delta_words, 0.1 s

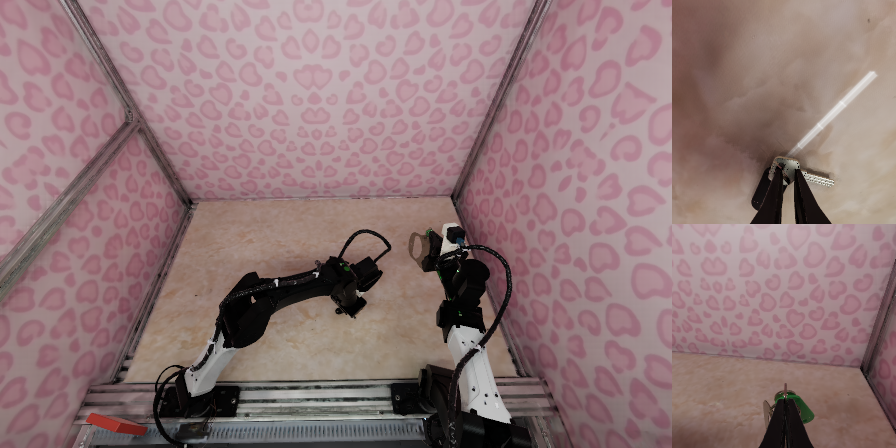R 255 611 460, -15 2 99, 99 1 15, 1. L 35 866 369, 11 99 8, 66 -2 -75, 9. Camera 885, -1 77 64, 100 1 0

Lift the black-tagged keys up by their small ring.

R close 1 L left 6 up 10 away 16 tipaway 8 ccw 5 tipleft 4 close 1
